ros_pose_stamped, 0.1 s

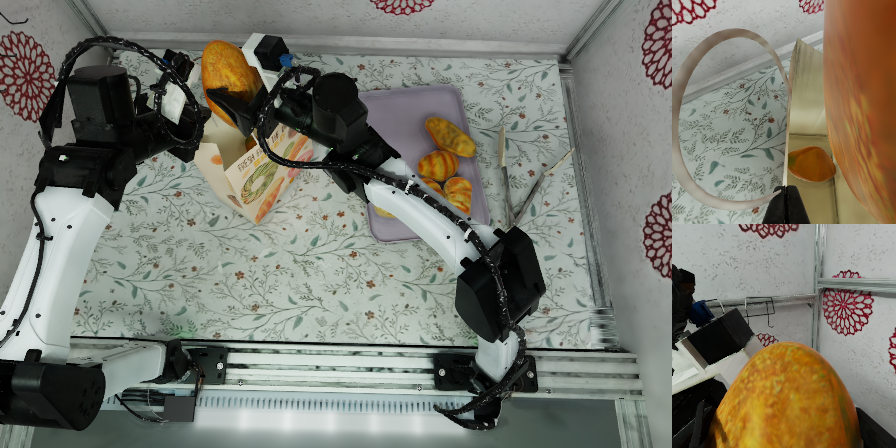R 418 157 355, 44 90 8, 90 -44 -3, 79. L 402 222 275, 69 -41 -60, -52 -85 -2, 2. Camera 35 1 874, 29 0 -96, 2 -100 1
right_pose: {position: {x: 0.4176, y: 0.1567, z: 0.3551}, orientation: {x: -0.581, y: -0.350, z: -0.617, w: 0.399}}
right_gripper: {position: 0.0791}
left_pose: {position: {x: 0.4016, y: 0.2221, z: 0.2747}, orientation: {x: 0.860, y: -0.247, z: 0.432, w: 0.113}}
left_gripper: {position: 0.0018}

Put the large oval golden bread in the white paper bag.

right_pose: {position: {x: 0.4082, y: 0.1437, z: 0.3747}, orientation: {x: -0.524, y: -0.319, z: -0.671, w: 0.415}}
right_gripper: {position: 0.0737}
left_pose: {position: {x: 0.4017, y: 0.2218, z: 0.2749}, orientation: {x: 0.860, y: -0.247, z: 0.432, w: 0.113}}
left_gripper: {position: 0.0000}
